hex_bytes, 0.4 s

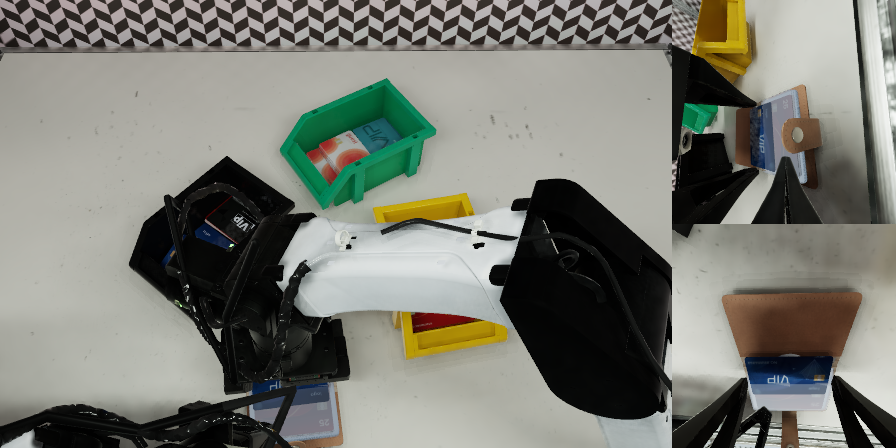R -56 685 283, -1 100 6, 99 0 12, 81. L -82 692 223, 53 64 56, 2 65 -76, 0. Camera 715, 0 81 58, 100 0 0

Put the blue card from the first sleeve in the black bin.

82C7F17CE7F680F8010107FB802803800800800FFF
